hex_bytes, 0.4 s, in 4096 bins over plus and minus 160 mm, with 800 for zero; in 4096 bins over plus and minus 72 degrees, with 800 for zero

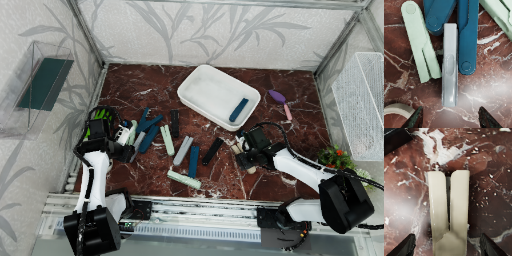R 232 921 354, -15 94 30, 90 0 44, 66. L -256 854 361, 16 91 39, 93 0 -37, 60. Camera 950, 1 88 47, 100 -1 0

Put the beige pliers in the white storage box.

7EC8018028007F0800918800800800800800800618
